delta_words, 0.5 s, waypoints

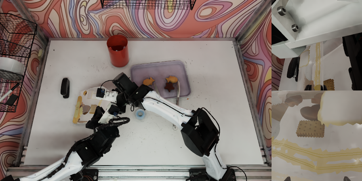R -126 824 276, -67 74 -1, 7 8 99, 59. L -161 768 240, -20 33 92, 74 67 -8, 12. Camera 906, 0 92 39, 100 0 0

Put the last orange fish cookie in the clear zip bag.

R right 80 up 35 away 6 tipaway 1 cw 2 tipright 2 open 1 L right 0 tipaway 0 close 12
